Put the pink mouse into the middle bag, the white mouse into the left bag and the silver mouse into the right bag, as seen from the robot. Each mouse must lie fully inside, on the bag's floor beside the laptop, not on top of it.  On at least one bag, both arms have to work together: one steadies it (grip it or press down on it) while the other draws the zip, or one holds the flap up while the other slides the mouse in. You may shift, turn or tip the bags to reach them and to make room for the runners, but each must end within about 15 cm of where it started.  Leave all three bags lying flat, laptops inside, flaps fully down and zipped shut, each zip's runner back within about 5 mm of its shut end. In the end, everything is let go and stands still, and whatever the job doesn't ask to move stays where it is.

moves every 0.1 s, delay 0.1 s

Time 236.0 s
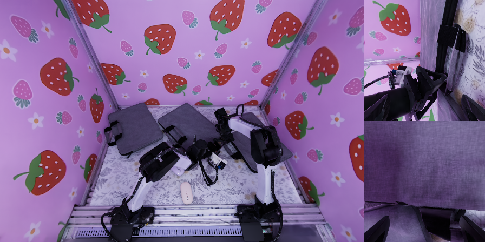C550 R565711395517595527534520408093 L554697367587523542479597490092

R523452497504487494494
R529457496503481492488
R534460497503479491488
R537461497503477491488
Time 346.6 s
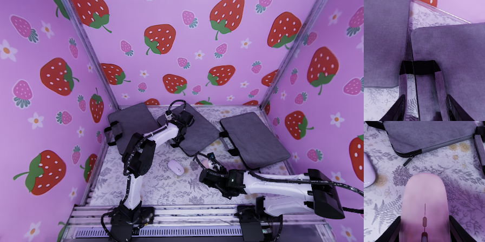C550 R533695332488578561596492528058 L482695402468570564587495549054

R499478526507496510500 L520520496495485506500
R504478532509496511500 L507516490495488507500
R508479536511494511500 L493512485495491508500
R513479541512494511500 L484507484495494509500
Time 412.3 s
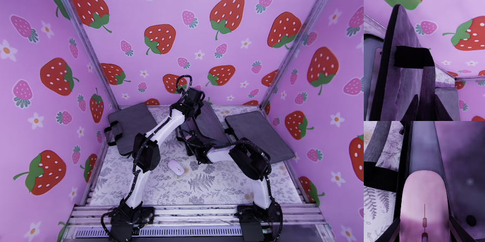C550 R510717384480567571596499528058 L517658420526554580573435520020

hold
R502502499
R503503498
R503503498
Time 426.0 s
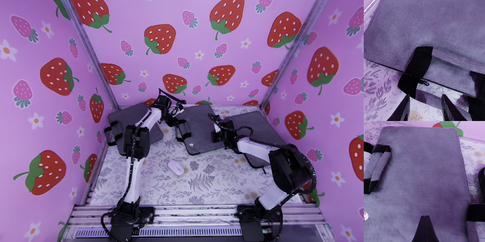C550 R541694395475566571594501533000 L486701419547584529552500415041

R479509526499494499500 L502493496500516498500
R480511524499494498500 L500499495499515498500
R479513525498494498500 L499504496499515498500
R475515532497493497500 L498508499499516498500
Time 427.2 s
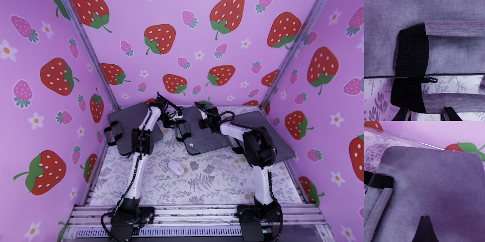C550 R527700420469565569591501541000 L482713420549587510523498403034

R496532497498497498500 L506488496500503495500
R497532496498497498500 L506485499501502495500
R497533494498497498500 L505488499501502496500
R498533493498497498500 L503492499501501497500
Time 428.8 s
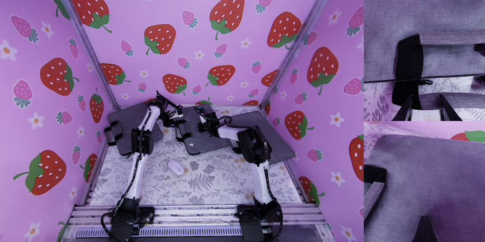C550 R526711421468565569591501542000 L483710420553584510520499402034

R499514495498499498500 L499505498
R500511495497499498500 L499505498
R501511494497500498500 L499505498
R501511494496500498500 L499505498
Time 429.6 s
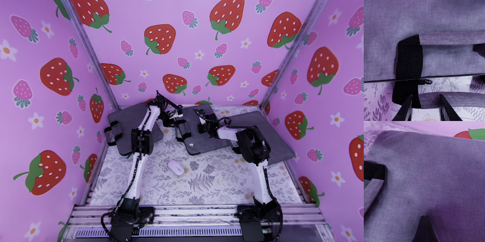C550 R525711421467564569590500543000 L483710419553584508520497402034

R502510495496500499500 L500502501
R501510495496500499500 L500502501
R501510495496500499500
R502510495497500499500
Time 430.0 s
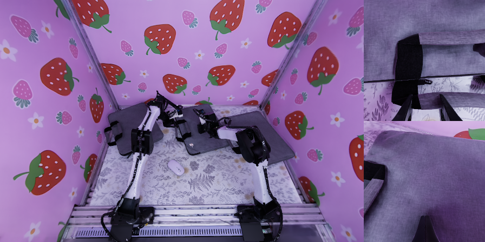C550 R525711421467564569590500543000 L483710420553584509520498402034

R501509495497500499500
R501508496
R501508496
R501508496
R501508496
R501508496
R501508496
R501508496
R501508496
R501508496
R501508496
R501511496 L501503498
R501514496 L501505496
R501513496 L502509497
R501513496 L503500503503499499500
R501513496 L504487509507499498500
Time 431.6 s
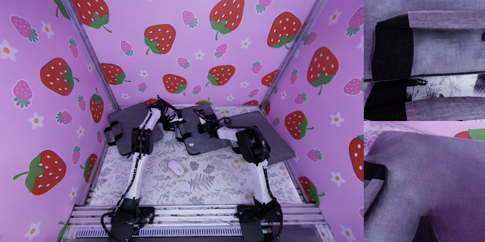C550 R525711421467564570590500543000 L482719417552585504520493402034

R501513496 L504488508506499499500
R501513495497500499500 L505491506505499499500
R501513495497500499500 L504491505504499499500
R502513496497500499500 L504492503
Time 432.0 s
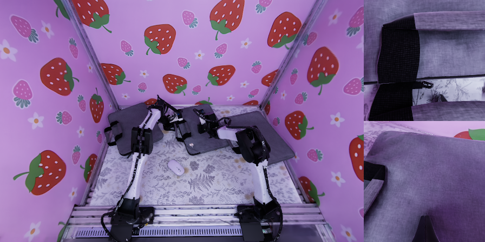C550 R525711421467564570590500543000 L483719419553585508520496402034

R502513495497500499500 L504493502
R501513495497500499500 L505494501
R502513495497500499500 L506495500
R502513496497500499500 L508495500
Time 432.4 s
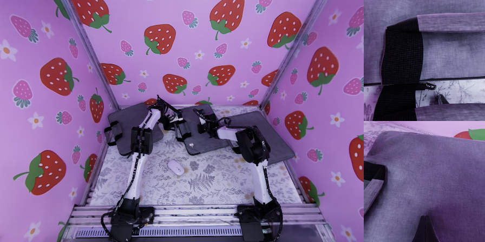C550 R525711421467564570590500543000 L483719420553584509520498402033

R501513495497500499500 L511495500
R501513495497500499500 L510495500
R501513495497500499500 L509495500
R502513496497500499500 L506495500
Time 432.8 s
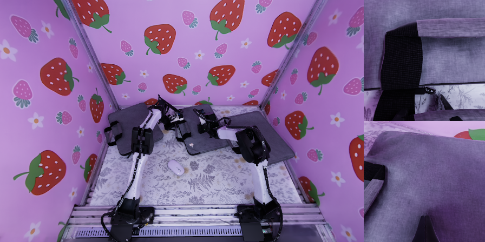C550 R525711421467564570590500543000 L485718420553584509520498402033

R502513495497500499500 L504496500
R501513495497500499500 L503496500
R501513495497500499500 L503496500
R501513496497500499500 L503497500
R502513495497500499500 L503497500
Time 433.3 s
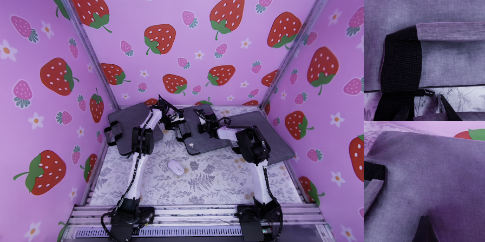C550 R525711421467564570590500543000 L485718420553584509521498402033

R501513495497500499500 L502497500
R501513496497500499500 L501498500
R501513495497500499500
R501513495497500499500
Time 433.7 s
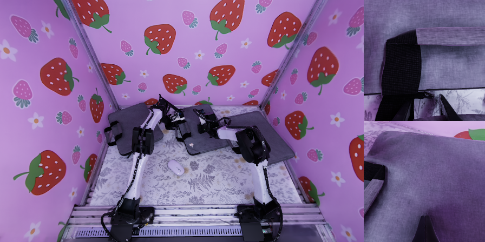C550 R525711421467564570590500543000 L486718420553584510521498402033

R502513496497500499500
R502513496497500499500 L501499496500501499500
R501513495497500499500 L503499492500502498500
R501513495497500499500 L505499488500503497494
R502513495497500499500 L507495487502504495494
R502513495497500499500 L509495486502505494494
R502513495497500499500 L511495485502505494500
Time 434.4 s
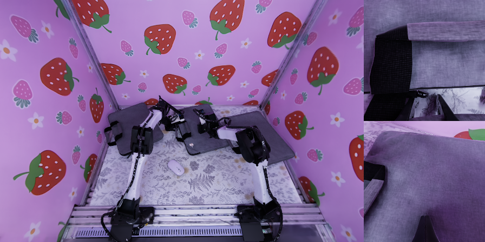C550 R525711421467564570590500543000 L486719417554584511520500402027

R501513495497500499500 L512494482500506493500
R502513495497500499500 L514494478499507492500
R502513495497500499500 L515494476498507492500
R502513495497500499500 L516494473498507491500
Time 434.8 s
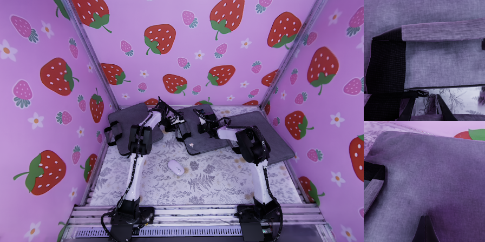C550 R525711421467564570590500543000 L486719416556582513519502402026

R502513495497500499500 L516494472497507491500
R501513495497500499500 L517494471497507491500
R502513495497500499500 L517494471496507490500
R502513495497500499500 L518494469496507490500
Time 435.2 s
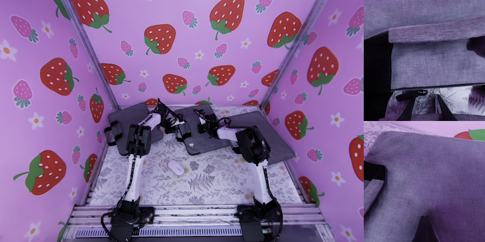C550 R525711421467564570590500543000 L487719413559579513518504402026

R502513495497500499500 L518494468496507490500
R501513495497500499500 L519494467496507490500
R502513495497500499500 L519494467495506491500
R502513495497500499500 L519495466494506491500
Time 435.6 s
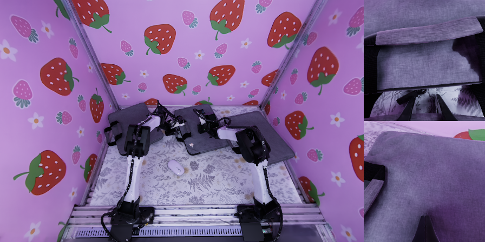C550 R525711421467564570590500543000 L488719409562577514516505401026

R502513495497500499500 L519494466494506491500
R502513495497500499500 L519494465494506491500
R502513495497500499500 L519495464493506491500
R502513495497500499500 L520494464493505491500
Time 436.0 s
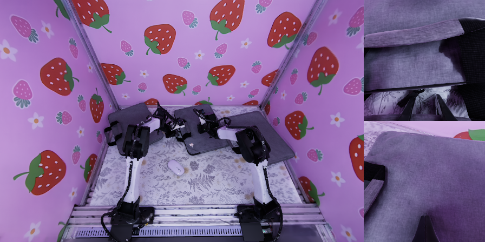C550 R525711421467563570590500543000 L489718406564576515516506401026

R502513495497500499500 L520495463493505492500
R502513495497500499500 L520495463493505492500
R502513495497500499500 L520495463493506493500
R502513495497500498500 L519494463493506493500
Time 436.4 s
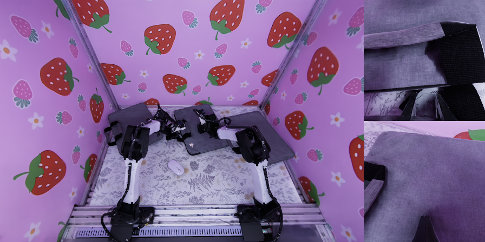C550 R525711421467563570590500543000 L491718401565575515517506402026

R502513495497500498500 L519494463493506493500
R502513495497500499500 L519495463493506493500
R502513495497500499500 L519494464493505493500
R502513495497500499500 L518494465494505494500
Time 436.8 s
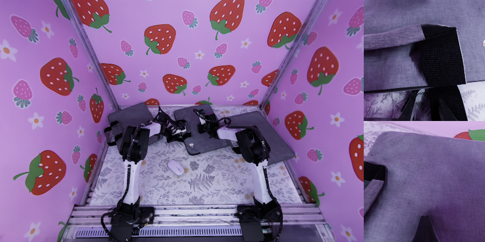C550 R525711421467563570590500543000 L492718397565574515516505401026

R502513495497500499500 L518494465494504494500
R502513495497500499500 L518494466495504494500
R502513495497500499500 L518495467495504494500
R502513495497500499500 L517494469496503495500
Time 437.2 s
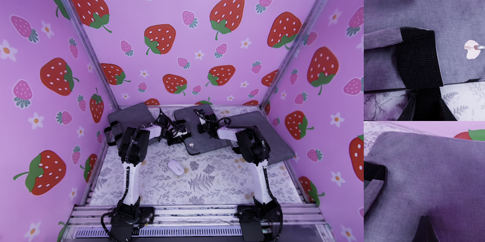C550 R525711421467563570590500543000 L494718391566574513517503402026

R502513495497500499500 L515495475496504495500
R502513495497500499500 L514495476497503495500
R502513495497500499500 L514495479498502495500
R502513495497500499500 L513495478498502495500
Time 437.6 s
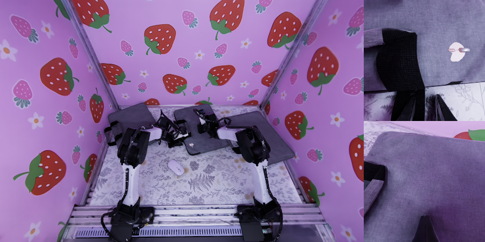C550 R525711421467563570590500543000 L495718387566574513518501402026

R502513495497500499500 L513495479498501496500
R502513495497500499500 L513496480499501496500
R502513495497500498500 L512496481499501497500
R502513495497500498500 L511495485500501497515
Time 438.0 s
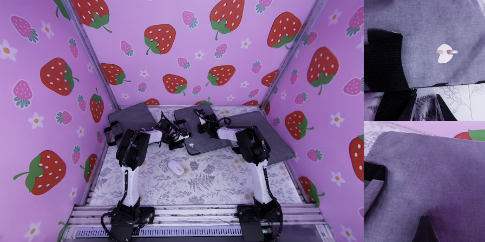C550 R525711421467563570590500543000 L496718383567573513520499402026

R502513495496500499500 L510495489500502497515
R502513495496500499500 L509495492501502497508
R502513495496500499500 L506495495501502497500
R502513495497500499500 L505495495501502497500
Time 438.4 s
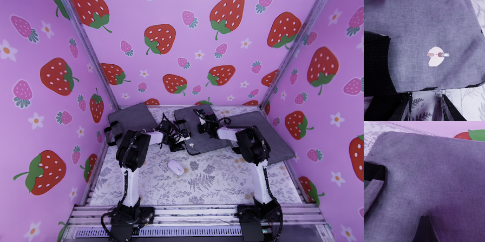C550 R525711421467563570590500543000 L497719382567574512520498402040

R502513495497500499500 L505495495501502497500
R502513495496500498500 L505495495501502497500
R502513495496500498500 L505495496500502497500
R502513495496500499500 L504495497500502497500
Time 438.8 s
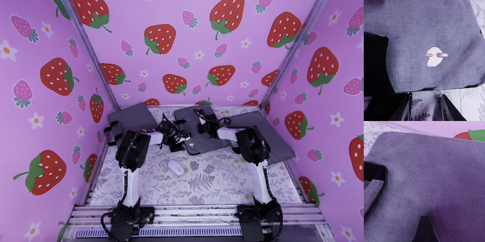C550 R525711421467563570590500543000 L498719381567573513520499402040

R502513495496500499500 L504495498500502497500
R502513495496500499500 L503496498
R502513495497500498500 L502497499
R502513495497500498500
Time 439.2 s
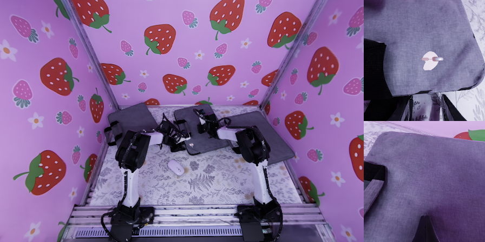C550 R525711421467563570590500543000 L499717380569571512518498402040

R502513495496500499500
R502513495496500499500 L498501501
R502513495496500499500
R502513495496500499500
R502513495496500499500
R502513495496500499500 L499501501
R502513495496500498500 L499501500
R502513495496500499500
R502513495496500499500
R502513495496500499500 L499501500500499501494
R502513495496500498500 L499501500500499501494
R502513495496500499500 L499501500500499501488
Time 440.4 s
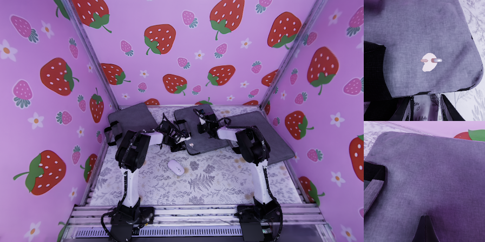C550 R525711421467563570590500543000 L499717380569571512518499402035

R502513495497500499500 L499501500500499501488
R502513495496500499500 L499501500499499501488
R502513495496500498500 L498501499499499501491
R502513495496500499500 L498501499499500501495
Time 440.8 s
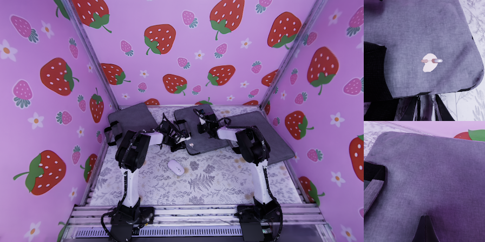C550 R525711421467563570590500543000 L499717380569571512518499402018

R502513495496500499500 L499501499
R502513495496500499500 L498501499
R502513495496500499500 L499501499
R502513495496500499500
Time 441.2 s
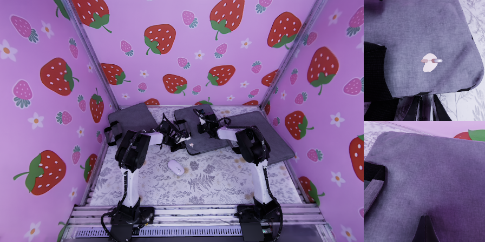C550 R525711421467563570590500543000 L499717380569571512518499402017

R502513495496500498500 L501502496
R502513495496500498500 L502501493
R502513495496500499500 L504501489
R502513495496500499500 L505502487
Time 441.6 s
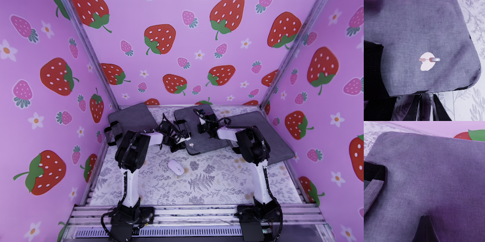C550 R525711421467563570590500543000 L499717378569571511518498402017

R502513495496500499500 L506502487
R502513495496500499500 L506502489
R502513495496500499500 L506503489
R502513495496500499500 L506503490
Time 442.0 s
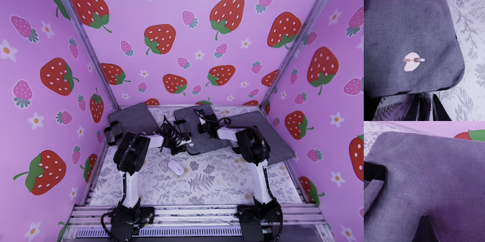C550 R525711421467563570590500543000 L500717374569572510517497402017

R502513495496500499500 L506503491502496500500
R502513495496500499500 L506503493502492500500
R502513495496500499500 L505502495502487501500
R502513495496500498500 L504502499502482501500
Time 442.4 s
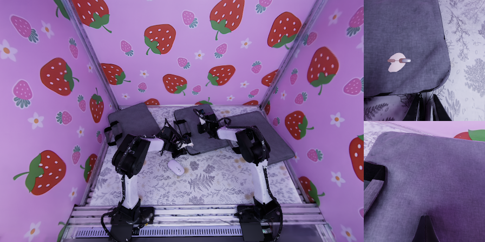C550 R525711421467563570590500543000 L502717369569572512521497402017

R502513495497500499500 L504502502502480501500
R502513495496500499500 L503501504502478500500
R502513495496500499500 L503501505502477500500
R502513495496500498500 L503500506503477500500
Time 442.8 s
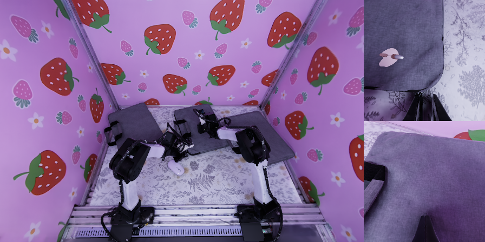C550 R525711421467563570590499543000 L503718366564573523537496407017

R502513495496500498500 L504498508504476500500
R502513495496500499500 L505496508504476499500
R502513495496500499500 L505497507504476499500
R502513495496500499500 L505497507504477498500
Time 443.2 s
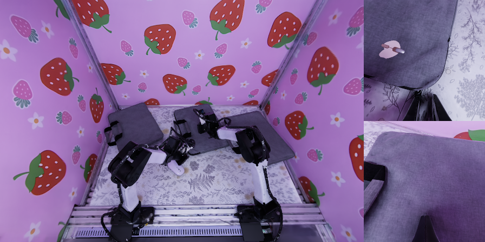C550 R525711421467563570590499543000 L504719364557574535555498416017

R502513495496500499500 L505496507504476498500
R502513495497500499500 L505496507504476498500
R502513495496500499500 L505497506504476498500
R502513495496500498500 L505496506504476498500
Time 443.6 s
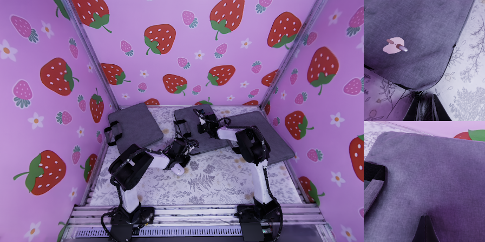C550 R525711421467563570590499543000 L506719363548575546570500428017

R502513495496500498500 L505496506504476498500
R502513495496500499500 L505496507504476498500
R502513495496500499500 L505497508504476498500
R502513495496500499500 L506497509504476498500
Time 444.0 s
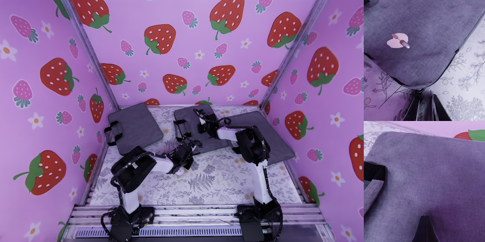C550 R525711421467563570590499543000 L507719361538574555582501442017

R502513495496500498500 L507497510504476498500
R502513495496500498500 L507498511504475498500
R502513495496500499500 L508497511505475498500
R502513495496500499500 L508497511505475498500
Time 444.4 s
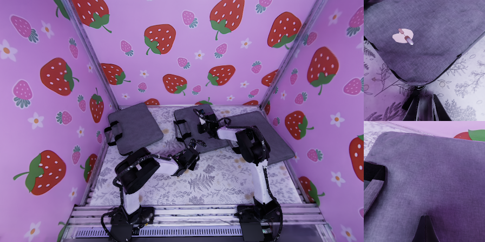C550 R525711421467563570590499543000 L509718361526575561591501459017

R502513495496500499500 L508497512505476498500
R502513495496500498500 L508497512505476498500
R502513495496500499500 L508497513506476498500
R502513495496500499500 L509497513507475498500
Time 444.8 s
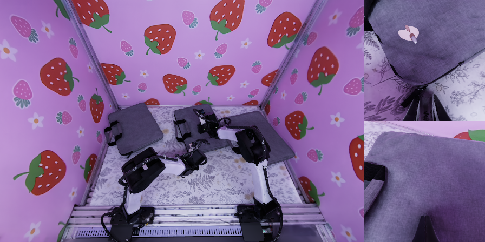C550 R525711421467563570590499543000 L511719360513576564597503477017

R502513495496500499500 L510497513507476498500
R502514495496500498500 L511497514507476498500
R502513495496500498500 L512497515507482498500
R502513495496500499500 L512497516508486499500
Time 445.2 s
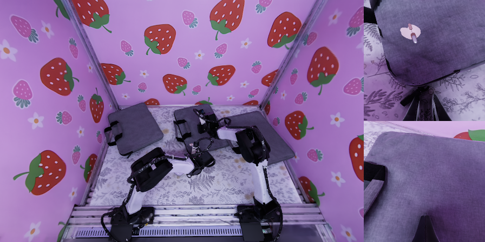C550 R525711421467563570590499543000 L515718361502576565600502495017

R502513495496500499500 L511497515508491499500
R502513495496500499500 L513499514507493500500
R502513495496500498500 L510499512507495500500
R502513495496500499500 L512499512507496500500
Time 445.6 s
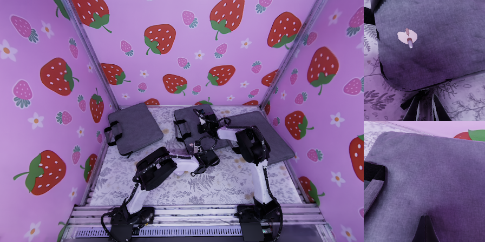C550 R525711421467563570590499543000 L517718362499575566600502500017

R502513495496500499500 L511500512507497500500
R502513495496500499500 L513500512507497500500
R502513495496500499500 L514500512507497500500
R502513495496500498500 L514500512507497500500
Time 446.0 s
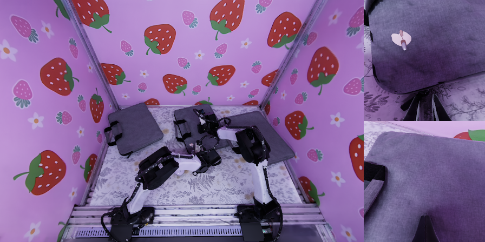C550 R525711421467563570590499543000 L519718363498575566600502500017

R502513495496500498500 L514500512507497500500
R502513495496500499500 L511500511507497500500
R502513495496500499500 L508500510507497500500
R502513495496500499500 L507500510507498500500
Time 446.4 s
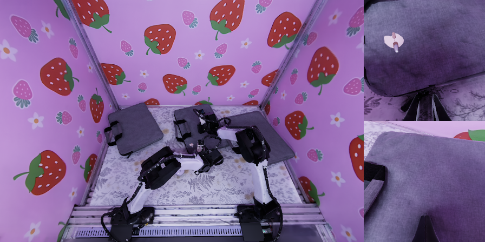C550 R525711421467563570590499543000 L521718364498575566600502501017

R502513495496500498500 L506500509507498500500
R502513495496500499500 L506500510507498500500
R502513495496500499500 L506500509506498500500
R502513495496500499500 L504499507505498499500
